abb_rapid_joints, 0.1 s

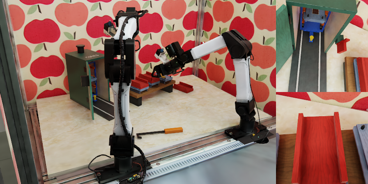R joints 24 103 72 -5 6 5, 480 -113 159, 79 22 -58, 27 -96 0, 84. L joints -30 90 106 -64 -29 -45, 376 178 333, 74 12 -66, 34 -92 21, 79. Camera -699 577 632, 83 -40 -40, -43 -90 0
T_ROB_R: MoveAbsJ [23.6,102.6,72.1,-4.7,6.0,4.5], vmax, fine, tool0;
T_ROB_R: g_MoveTo 83.7;
T_ROB_L: MoveAbsJ [-30.5,89.9,105.6,-64.1,-28.8,-44.8], vmax, fine, tool0;
T_ROB_L: g_MoveTo 79.0;

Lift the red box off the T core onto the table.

T_ROB_R: g_MoveTo 84.8;
T_ROB_L: MoveAbsJ [-30.1,92.4,103.9,-66.7,-31.7,-40.7], vmax, fine, tool0;
T_ROB_L: g_MoveTo 78.7;
